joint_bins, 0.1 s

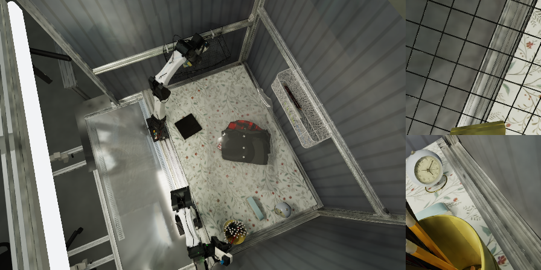R joints -96 61 41 -47 -65 -44, 135 -516 186, 89 -24 -39, -39 -85 -35, 5. L joints 27 109 129 -85 -12 12, 361 526 287, 27 37 -89, 33 -90 -28, 27. Camera 103 -252 1375, 11 27 -96, 93 -37 0

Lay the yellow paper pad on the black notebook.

124 128 135 114 128 125 0 127 129 137 119 128 127 0
